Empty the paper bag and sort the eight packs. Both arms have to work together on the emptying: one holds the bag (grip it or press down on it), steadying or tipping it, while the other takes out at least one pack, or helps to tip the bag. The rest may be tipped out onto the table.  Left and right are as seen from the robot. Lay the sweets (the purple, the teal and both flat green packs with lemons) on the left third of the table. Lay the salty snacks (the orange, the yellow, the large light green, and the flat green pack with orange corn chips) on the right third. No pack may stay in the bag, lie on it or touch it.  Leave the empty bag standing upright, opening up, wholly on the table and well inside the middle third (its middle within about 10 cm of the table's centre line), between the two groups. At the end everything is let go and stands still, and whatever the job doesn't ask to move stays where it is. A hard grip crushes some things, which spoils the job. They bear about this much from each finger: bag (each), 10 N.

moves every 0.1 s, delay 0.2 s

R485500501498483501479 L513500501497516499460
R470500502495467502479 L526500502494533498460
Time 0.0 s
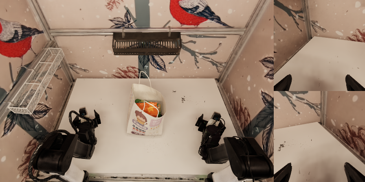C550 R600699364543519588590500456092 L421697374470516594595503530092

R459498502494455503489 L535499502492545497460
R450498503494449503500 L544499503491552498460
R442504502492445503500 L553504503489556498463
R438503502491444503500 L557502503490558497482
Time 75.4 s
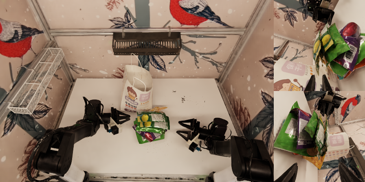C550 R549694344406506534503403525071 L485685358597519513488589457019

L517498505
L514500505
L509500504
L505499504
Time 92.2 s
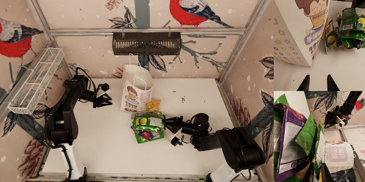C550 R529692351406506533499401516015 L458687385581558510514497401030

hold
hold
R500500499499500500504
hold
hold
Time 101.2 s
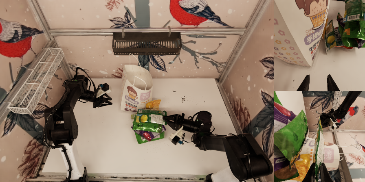C550 R529684351406503534498400501011 L458686385581558510514497401030

hold
R490494494499500499500
R479486488
R462478480498501498500
R452473478499504498500
R445480481498508497500
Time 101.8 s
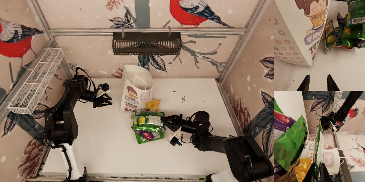C550 R524682348405503531497400502011 L458686385581558510514497401030

R443488488497512497500
R442496493497515497500
R442498497498517497500
R441500500499518497500
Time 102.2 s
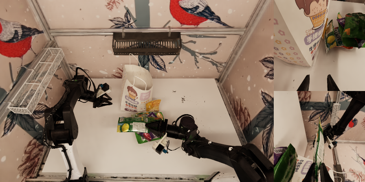C550 R503676336404505526495400502011 L458686385581558510514497401030

R441498500500518498500
R441500501501518499500
R441501502502517500500
R442510505501516500500
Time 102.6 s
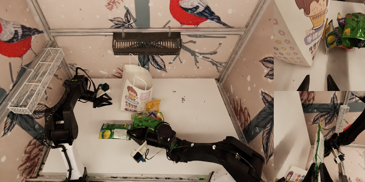C550 R481680329406512532489401505011 L458686385581558510514497401030

R444515508501515501500
R448521511501514501500
R451524512501512502500
R457528512501511501500
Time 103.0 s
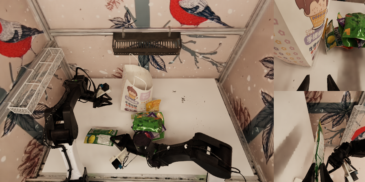C550 R460691327410520539482402508011 L458686385581558510514497401030

R460531512500509501500
R472529511500507501500
R482527510500506500500
R491517508500505501500
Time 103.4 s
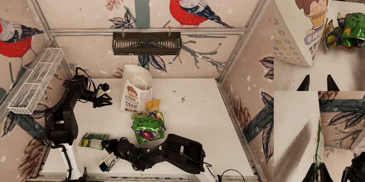C550 R446709329415527544475404512011 L458686385581558510514497401030

R493511507500504501500
R496507505500503501500
R497504504
R498501504
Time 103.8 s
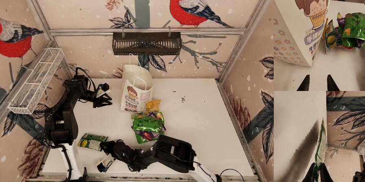C550 R443717330416529546474404514011 L458686385581558510514497401030

R498499504
R498499504
R498498504
R499498504
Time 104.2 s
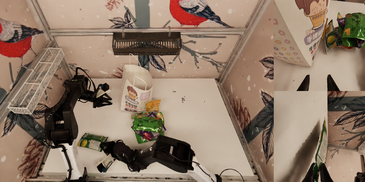C550 R443718330416529546474404514011 L458686385581558510514497401030

R500499503
R500499502
hold
hold
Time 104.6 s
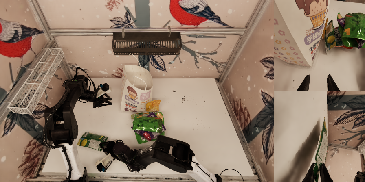C550 R443718331417529547475404514011 L458686385581558510514497401030

hold
hold
hold
R501502499497500494518 L510510494504501498500
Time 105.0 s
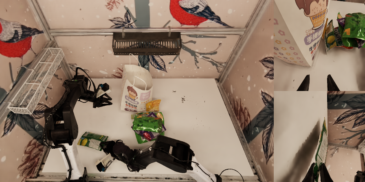C550 R443718332417529548475404514011 L458686385581558510514497401030

R502506498493500488518 L520519488509502496500
R504510497490500481511 L529528482514502493500
R507510495488500477500 L535527484520503491500
R514502491489499479500 L537524493524502491500
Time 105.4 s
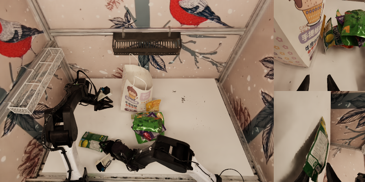C550 R443720332419535547470406518028 L460692381581557510514498401030

R523501487489499481500 L536522500525502491500
R535499480492499485500 L533516510522501492500
R542497475494498489500 L530511516518500494500
R549477479497497494500 L524506520513499495500
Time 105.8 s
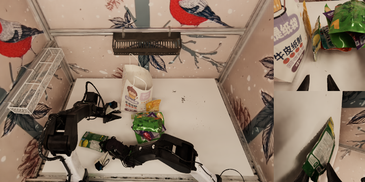C550 R444720331426550545457413526029 L472704372586550513510509401030

R550455486499497498500 L520510517508498497500
R549435494501496503500 L511513511503498498500
R547423497503495506500 L504512506
R556431501504494506500 L499510505500497500500
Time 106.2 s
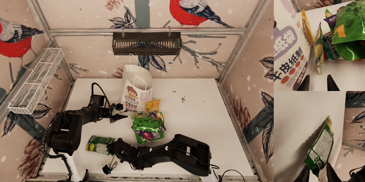C550 R457713325428554543453416528029 L480705375589543518509521403030

R565447502504494504500 L499511503
R574467503503493503500 L499512501
R578477503503492503500 L498513501
R579483504504491504500 L498511501
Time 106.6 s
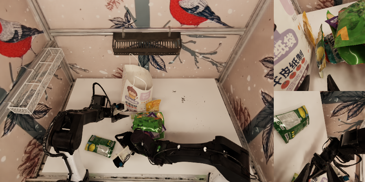C550 R473686328421541546465409522029 L482705376589541519510523403030

R578485502504489505500 L498507502
R576493501505487506500 L499503502
R574503500504486506500
R571519499503484505500
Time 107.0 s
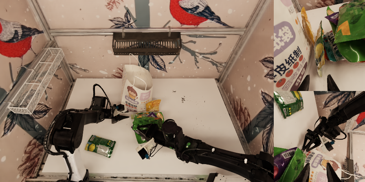C550 R500676334419530549475405517029 L481708376589542519511521403030

R566527498503482506500
R559534498504479508500
R552536497506477511500
R519536493508476512500
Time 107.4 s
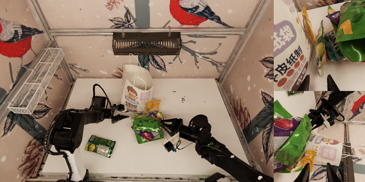C550 R528680343418524551481403514029 L481708376588542520511522403030

R489534489509476512500
R469517485511479509500
R470498490513486507500
R482487491511492505500
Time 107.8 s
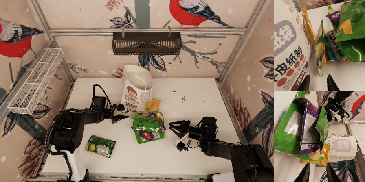C550 R537697347410517540488402516029 L481708376588543520511522403030

R492490492506495503500
R498496493502497502500
R500501493
R500503492497497500500
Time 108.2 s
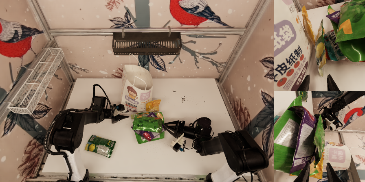C550 R531695347407508535492400503029 L481708376588543520511522403030

R500505492496497500500
R499506492496497500500
R500505492496498500500
R500505494496498500500
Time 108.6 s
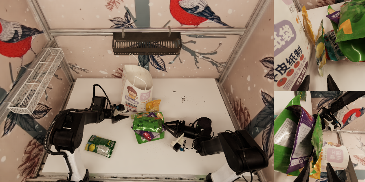C550 R531694347406507534493400501029 L481708376588543520511522403030

R500505495497499499500
R500503497
R500501498
hold
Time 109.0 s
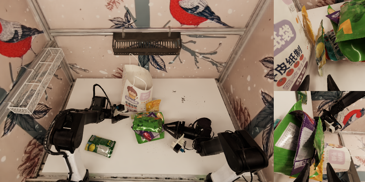C550 R531696345406508532493400504029 L481708376588543520511522403030

R500498500
hold
hold
hold
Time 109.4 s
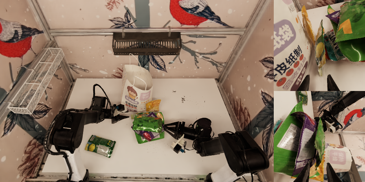C550 R531696345406509532492400505029 L481708376588543520511522403030

R498497502 L504501501
R496495502 L508503502
R493494504 L512505504
R490493506 L514505507
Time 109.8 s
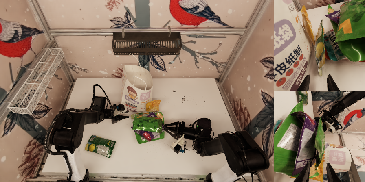C550 R531696345406509532492400504029 L481709376588543519511521403030

R488495509 L515504509
R488495512 L513502510503498500500
R488496513500503501500 L513500512504498500500
R488498514499503501500 L512498513504498500500
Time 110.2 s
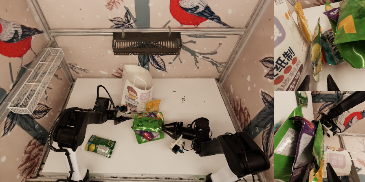C550 R528695344405509530491400504029 L486712375588543517510519402030

R489499514499503501500 L511498512503498500500
R489497514501503501500 L510496513504498500500
R493495512501503501500 L507493514504498500500
R496495511501503501500 L504491514505498499500
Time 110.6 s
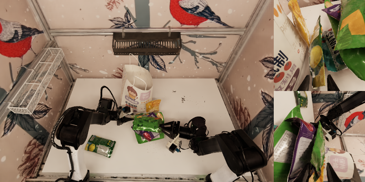C550 R525695345405510530491401505029 L489715375588544517510518402030

R498495511501503501500 L502489513505498499500
R498495510501503502500 L502490512505498499500
R498495509501502502500 L502490512505498499500
R498496509 L502490511504498499500
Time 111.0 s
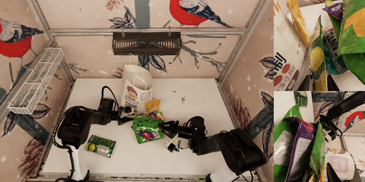C550 R524695346405510531491401505029 L490715376588544517510518402030

R498496507 L502491510504499500500
R499497505 L501493507503499500500
R499498502 L501496503
hold
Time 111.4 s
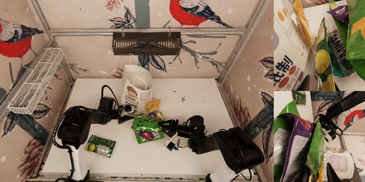C550 R523695347406509532492400505029 L490713378588543520511521403030

hold
hold
hold
hold
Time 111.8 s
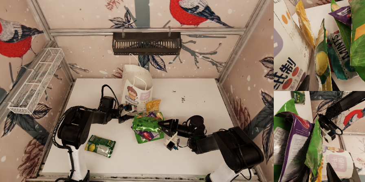C550 R523694348406508532493400504029 L491713379588543521512522403030

R500501500500500499481 L500500498500500500483
R500501500500500499481 L500500497500500500483
R500501500500500499489 L500500497500500500490
L500501496
R500502499 L500501496
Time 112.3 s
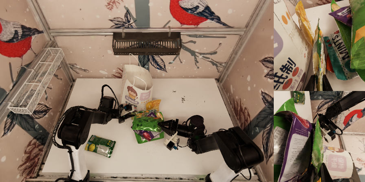C550 R523694348406508532493400504012 L491713379588543521512522403014

R500502499 L500501496
L500501496
L500501496
L500501497
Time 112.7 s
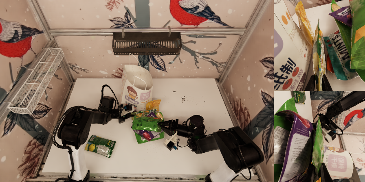C550 R523694348406509532492400504012 L491713379588543521512523403014

L500501497
L500500497
L500500497
L499500498
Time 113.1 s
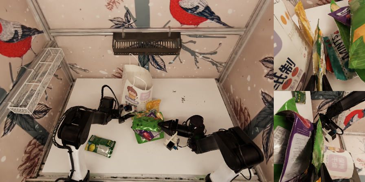C550 R523695348406509532492400504012 L491713379588543521512523403014

hold
hold
hold
hold
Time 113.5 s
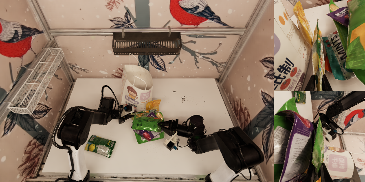C550 R523695348406509532492400504012 L491713378588543521512523403014

hold
hold
R501497499 L500500500500501500504
R501494499
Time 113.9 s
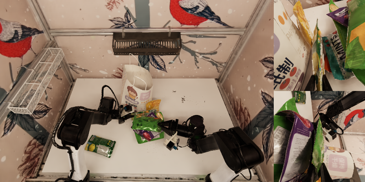C550 R523695348406509532492400504012 L491713378588543520512522403014

R502488499500500501500
R504484499501500503500 L501498502
R510481500501501503500 L501497503
R515480500501502502500 L501497503
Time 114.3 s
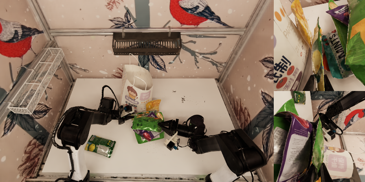C550 R523693347406510532492400505012 L491714377588544519512520403017

R525482499501503501500 L501497503
R532486499501504501500 L502497503
R524496497 L502497503
R512503494 L502497502
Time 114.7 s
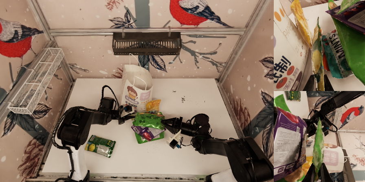C550 R528686348407507537494400503012 L491714377588544519511520403017

R503504493499497500500
R501503494
R501501495
R500501495
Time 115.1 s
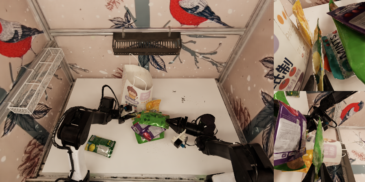C550 R533686348408507539494400505012 L491713378588544520511522403017

R501500497
R501500498
hold
R501498501
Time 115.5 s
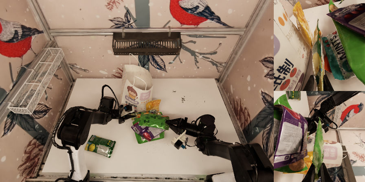C550 R532686347407507537494400505012 L491713378588543520511522403017

R501498502
R500499502
hold
hold
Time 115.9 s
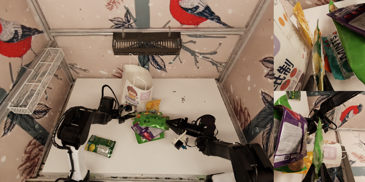C550 R533686347407507537494400504012 L491713378588543520511522403017

hold
hold
hold
hold
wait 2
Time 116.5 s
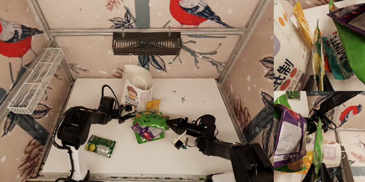C550 R533686347407507537494400503012 L491713378588543520511522403017

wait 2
R512499501499502500500 L499501500500499500495
R523498502499503500500 L499501500500499500495
R542496503499505499500
R552495499499505499500
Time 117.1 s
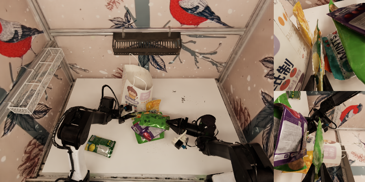C550 R534686348408507539494400504012 L491713378588543520511522403014

R559497499498506499500
R560500501497506499500
R559505509496508499500
R557507515496511499500 L499502499
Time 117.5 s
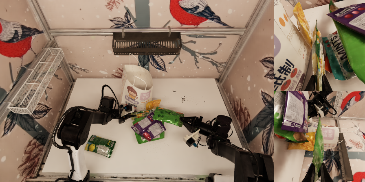C550 R553685351415508551493400504012 L491713378588543520511523403013

R553514521494514499500 L499502499
R551519527493517500500 L499502499
R552519532494520499500 L500502499
R556518538495523498500
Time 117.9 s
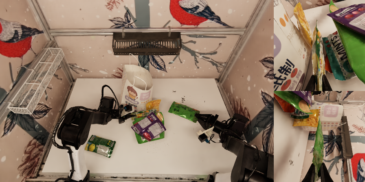C550 R574687357425511565491401507012 L491713378588543520511523403013

R559515542496525497500
R560514545497527496500
R559518546496528496500
R558522546496529496500
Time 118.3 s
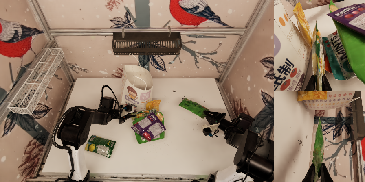C550 R590695368441517579492402516012 L491713378588542520511523403013

R556527547496530497500
R553530546496530497500
R542526538497524498500
R532519530499519498500
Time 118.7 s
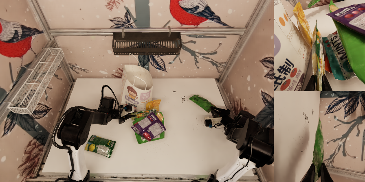C550 R607705381465525590494403525012 L491713378588543520511523403013

R521510520502512498500
R514505514503508498500
R509504510503504499500
R507505508502503499500
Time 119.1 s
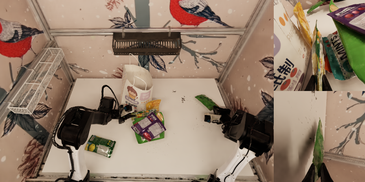C550 R616714389482530594497405530012 L491713378588543520511522403013

R504503507
R503500505
R502497504
R501496504
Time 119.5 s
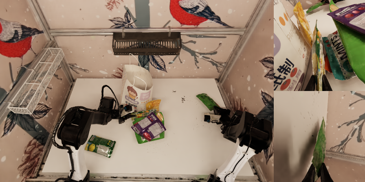C550 R617717390485530594497404529012 L491713378588543520512523403013

R501496504
R501496504
R501496504
R500497503
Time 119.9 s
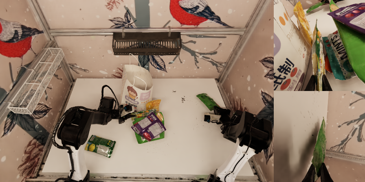C550 R618717390485529594497404529012 L491713378588543521512523403013

R499498501
R499499500
hold
hold
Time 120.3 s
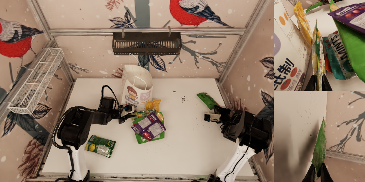C550 R618716391486528595497404528012 L491713378588543521512523403013

hold
hold
R500504498493499499523 L500500499500501500504
R500508497486500498523
R501512495479500496513
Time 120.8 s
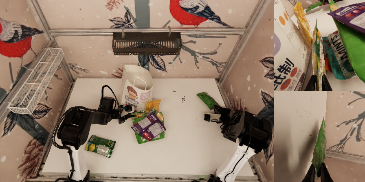C550 R618716391486529595497404528016 L491713378588543521512522403013

R501510493476499495500 L501497501
R502508484476500497500 L501496501
R502510474477502501500 L501496501
R502506460482504505500 L502496501
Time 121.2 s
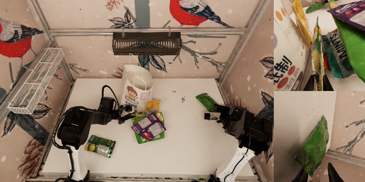C550 R619718392487543589495410543034 L491714378587544520512520403016

R502498454487504507500 L502496501
R495477459489501512500 L502496501
R484460468489497516500 L501496501
R455453484485489525500 L501496501
